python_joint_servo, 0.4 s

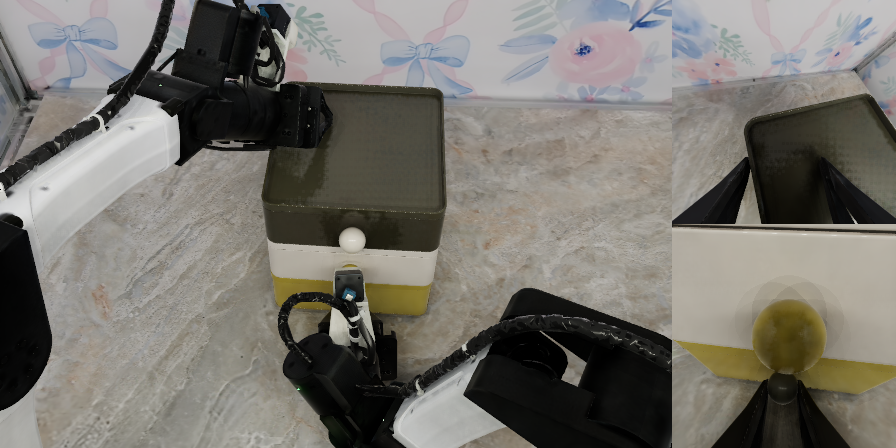R joints 62 121 50 36 53 27, 323 17 35, 93 7 -35, 9 -100 3, 29. L joints -22 107 93 -26 8 -12, 488 85 212, 64 -42 -64, -34 -91 25, 70. Camera -111 11 778, 61 3 -79, 4 -100 -1
right.servo_j([1.083, 2.109, 0.876, 0.625, 0.918, 0.471])
right.gripper.move(0.029)
left.servo_j([-0.379, 1.871, 1.617, -0.446, 0.147, -0.204])
left.gripper.move(0.070)

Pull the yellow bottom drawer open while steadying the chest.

right.servo_j([1.187, 2.064, 0.821, 0.550, 0.999, 0.584])
right.gripper.move(0.023)
left.servo_j([-0.379, 1.877, 1.613, -0.460, 0.140, -0.196])
